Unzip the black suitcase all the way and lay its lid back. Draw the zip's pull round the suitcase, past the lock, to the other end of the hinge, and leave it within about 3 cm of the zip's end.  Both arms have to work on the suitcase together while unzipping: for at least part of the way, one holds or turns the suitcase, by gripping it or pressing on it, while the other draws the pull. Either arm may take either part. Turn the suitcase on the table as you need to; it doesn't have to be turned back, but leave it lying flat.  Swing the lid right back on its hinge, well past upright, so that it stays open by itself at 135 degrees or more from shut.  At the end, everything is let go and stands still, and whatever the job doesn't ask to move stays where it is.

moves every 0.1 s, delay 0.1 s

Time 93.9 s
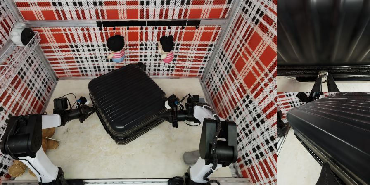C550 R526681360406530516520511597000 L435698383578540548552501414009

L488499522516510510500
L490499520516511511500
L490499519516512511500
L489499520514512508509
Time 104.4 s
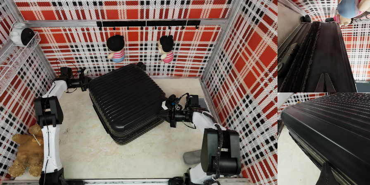C550 R524680360409534524526502597000 L435682422598510518510401497000

R502498524512502494500 L540499461491512495500
R508498525511502496500 L538500454489512495500
R513497526509502496500 L538501449486513494500
R515496526508502497500 L538501446485512493500
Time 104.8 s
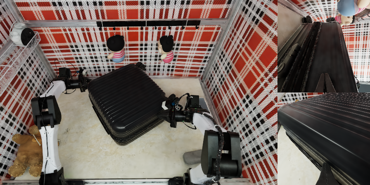C550 R525680361410535525527502596000 L434682420597513520515401494000

R517495527508502497500 L537502445484512493500
R516495527509502497500 L538502444485511494500
R515494527509501497500 L538501445487511495500
R513494527509501497500 L540501445490511497500
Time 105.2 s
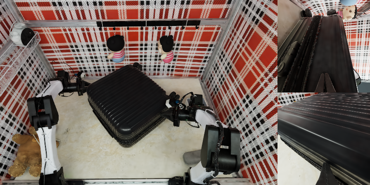C550 R531681363410535527531507595000 L433682410597516519517402494000

R509494527509500498500 L541501447492511498500
R507495527510499499500 L543501448493511499500
R504495527510499499500 L544501449494512500500
R504494526509498500500 L543501449495512500500
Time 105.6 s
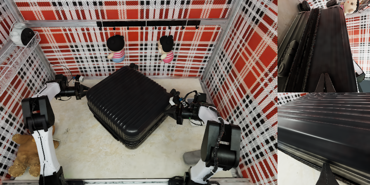C550 R535681367411536529535510593000 L433681402596520519523403489000

R503493525509497500500 L542500449496512500500
R503493525509497500500 L542501447496512500500
R502492524509496501500 L542500447496513500500
R499492522508495502500 L542500448498513499500
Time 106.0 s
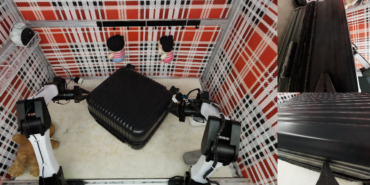C550 R539681371412537531537510592000 L433681394595526519530406481000

R497492521508495503500 L541500449499514499500
R496493521508495503500 L542500447499514498500
R493493520507495504500 L542500448500514498500
R491493521506494504500 L542500448500513498500
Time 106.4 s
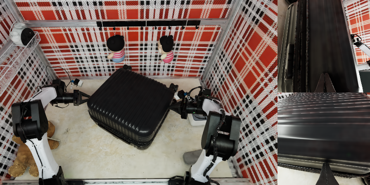C550 R543681375413537531537509592000 L435681386594530518534411469000

R489493520506494505500 L542500448500513498500
R486493519505493506500 L542499450501514498500
R485493517505493506500 L541499451502514497500
R483493517505492506500 L542499451503515496500
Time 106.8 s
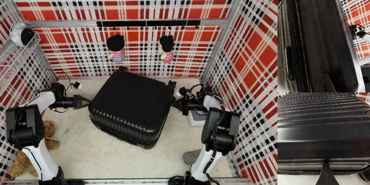C550 R545681381413537532538508592000 L437680378592534518539417459000

R481494517505492506500 L542499450503515496500
R480494516504492507500 L542499451503515495500
R478494515504491507500 L542499451503515495500
R475494515504491507500 L541498452504516495500
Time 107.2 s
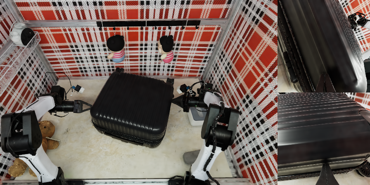C550 R547681386413537532537505593000 L440680370591537518540425447000

R472495514504490508500 L540498452504516494500
R471495513503489508500 L539497453505516494500
R469495512503489508500 L536497453505516494500
R466495511502488508500 L534497454506516494500
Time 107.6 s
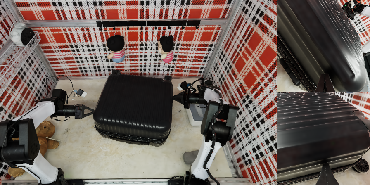C550 R549681392413536532535502594000 L444679361591538515538434435000

R462495509501488508500 L532497456507515494500
R460496510502488508500 L533497457508516494500
R457497510502488508500 L533497457509516495500
R455497509502487509500 L534497460510516495500
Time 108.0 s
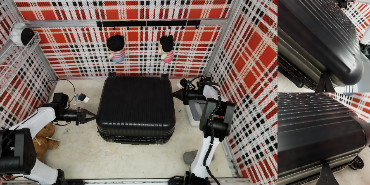C550 R548680397412536531533498594000 L448678353591539513534443425000

R453498509502486509500 L534497461511517495500
R443498509502483509500 L532497463511517496500
R442498513503483509500 L529498467512516496500
R443498506503484509500 L530499470514515497500
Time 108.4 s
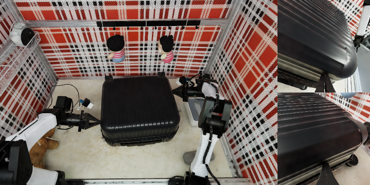C550 R547680404411535530529492595000 L454677345592539508527454415000

R446498501501484510500 L531499473515514497500
R444498499501484510500 L534500475516514498500
R441499498500484511500 L534499479517514498500
R438500495499484510500 L531499483517513499500
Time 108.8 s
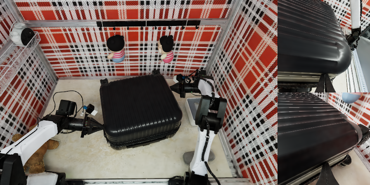C550 R544680409410533528524483596000 L461677337592540504518468407000

R436500495499483510500 L529498486519512499500
R433500493499482511500 L529497490520510498500
R432500491499482511500 L529496493521509498500
R434500488498482512500 L528495497520507498500
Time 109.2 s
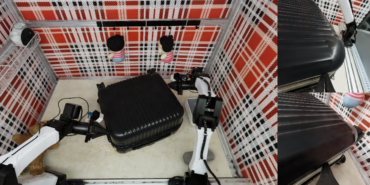C550 R540679414409531526518474595000 L467676330591541499508480402000

R436500485496483512500 L526495502519505498500
R437500483495483512500 L523495506518503498500
R442500479492485512500 L517494510516501497500
R441501478491485511500 L515494513515500497500
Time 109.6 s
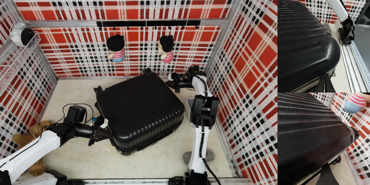C550 R537679417407529524514467593000 L471676327591541497502488401000

R443500477491485511500 L515493513515499497500
R441500478491485511500 L517493513516500497500
R440500478491485511500 L517492513517500497500
R441501478491485511500 L516491514517499497500
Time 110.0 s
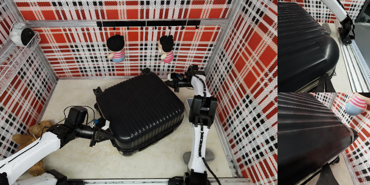C550 R536679417407528523511464592000 L473676326591542497500492400000

R442501477490485511500 L515491515516499497500
R443501476489486511500 L513491516515498496500
R446501475488487511500 L511491517513498496500
R448501474487488511500 L510491518513498496500
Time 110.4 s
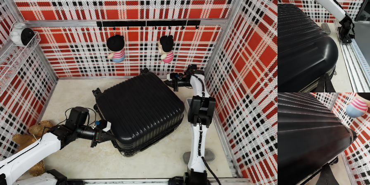C550 R536679418406528521509461592000 L474676325591542497499495400000

R448501474487488511500 L509491518513498496500
R500500500500500500500 L500500500500500500500
hold
R496500499
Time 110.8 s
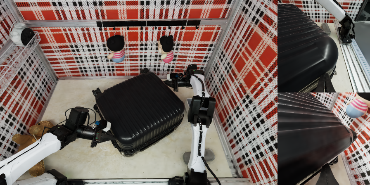C550 R536679418406528521509461592000 L474675325591542497499496400000

R495500499 L501502501
R495500499 L501504502
R496500499 L501504502
R496500499 L501504502
R496500499 L501504502
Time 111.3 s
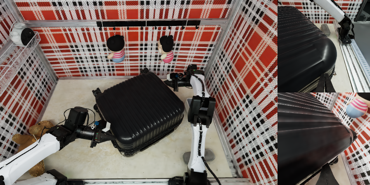C550 R536679418406528521509461592000 L474675325591542497499495400000

R496500499 L501502502
R496500499 L501501502
R496500499
R496500499
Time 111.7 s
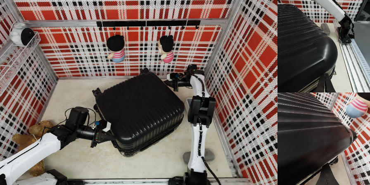C550 R536679418406528521509461592000 L474676325591542497499495400000

R496500499
R497500499
R497500499
R497500499
R497500499
R497500499
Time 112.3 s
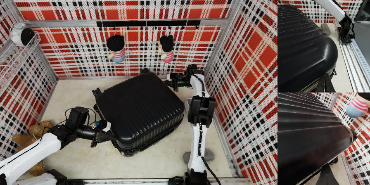C550 R536679418406528521509461591000 L474676325591542497499495400000

R511496496500501501500 L486494501500500500527
R526492493500503501500 L472488502500500500527
R529491492500503502500 L470486502501499500519
R537494489497507499500 L477496492502498508500
R544501488495510496500 L488513468497500515500
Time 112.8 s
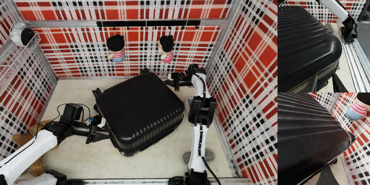C550 R537675416406527520508460591000 L467672329590543502503498400027

R552505484493513492500 L490524458495500522500
R557496483496514488500 L488529460496497526500
R556490479498515485500 L486534465498496528500
R552491476497515483500 L486536469501495529500
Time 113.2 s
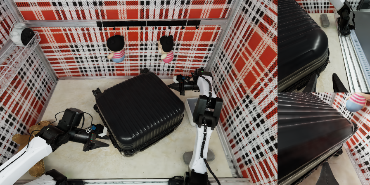C550 R547678409409532526516470594000 L467675317581559501500501400027

R549496470495515483500 L489536474506495528500
R549500469494515482500 L491535479509495527500
R542504478496513485500 L489530489507494521500
R542505476496513485500 L490528496508490518500
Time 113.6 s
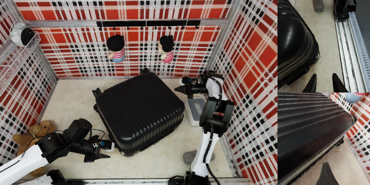C550 R555675399416543532522474594000 L469681308566575505495511401027

R541506472495514485500 L492528497510488516500
R540506470495514485500 L495526495511490515500
R542503467496515485500 L499523499512487511500
R542503465497516485500 L501521506514482508500
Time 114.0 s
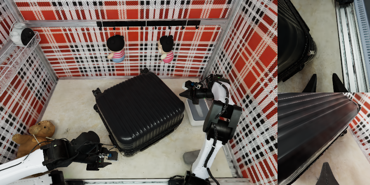C550 R561676390422552536528478593000 L469687305555582516498520402027

R539505466496515486500 L501521506512482506500
R538506464496516487500 L501520507512478502500
R536507463496516488500 L502518509513474497500
R531508471496514490500 L500514509510478497500
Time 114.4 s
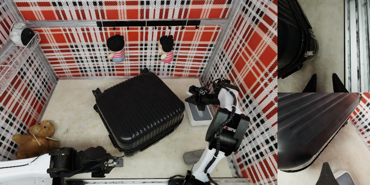C550 R566676378430559541536480591000 L472692302549581531509531405027

R528508472496514493500 L500511511510476493500
R525509471496514495500 L501508512510475490500
R521512465494515499500 L501510508510474487500
R520509465495515500500 L501510508509474485500
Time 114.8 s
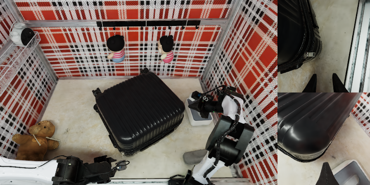C550 R569677369434561544545485588000 L475695302547575546528537411027

R513508470495513504500 L500506511509473481500
R506508472495512507500 L500502513508474479500
R498507475495510512500 L499500514507475478500
R492506477496509514500 L499498514507475477500
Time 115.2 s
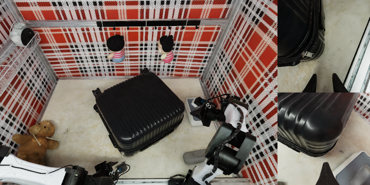C550 R568680361433559545552493585000 L477698302548564560551535422027

R487503481496508516500 L498497515506476477500
R484502482497507517500 L497497517506477477500
R492500488498506512500 L494496516505482483500
R493499490498505511500 L494496515504484485500
